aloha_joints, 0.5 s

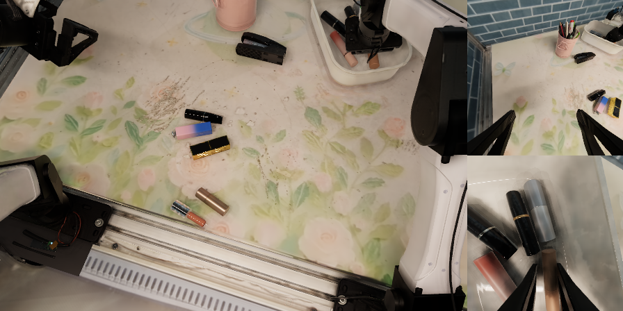R joints 20 133 103 -36 15 0, 523 -171 21, 46 -12 -88, 22 -95 24, 30. L joints 28 55 45 -41 36 35, 268 336 187, 73 -27 -63, -34 -94 1, 92. Camera -94 -62 694, 39 12 -91, 30 -96 0
[0.486, 0.951, 0.790, -0.723, 0.629, 0.602, 0.99, 0.346, 2.322, 1.798, -0.623, 0.266, -0.005, 0.33]

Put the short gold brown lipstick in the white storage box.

[0.486, 0.951, 0.790, -0.723, 0.629, 0.602, 0.99, 0.368, 2.198, 1.920, -0.874, 0.252, 0.004, 0.32]
